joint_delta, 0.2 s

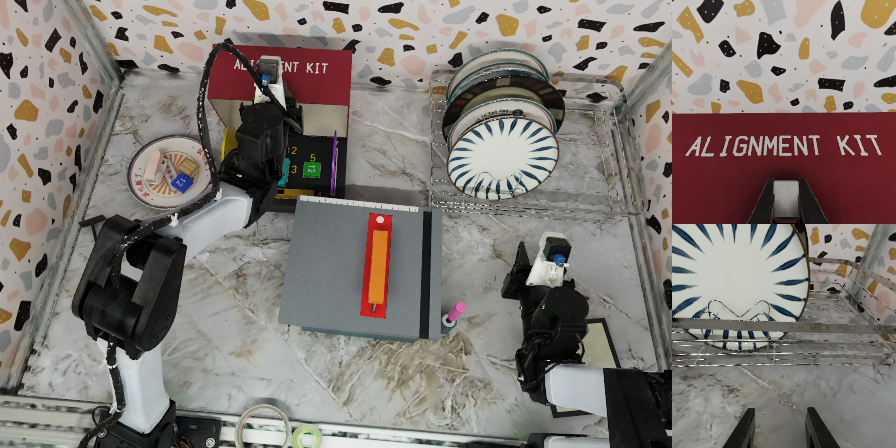R joints 3 88 10 63 8 -1, 351 -309 92, 97 -9 -24, -8 -100 5, 34. L joints -20 116 76 32 -21 -2, 571 163 216, 99 3 -11, 3 -100 0, 16. Camera -7 22 887, 43 2 -90, 8 -100 1

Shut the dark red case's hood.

R500500500500500500501 L498491498481493496517
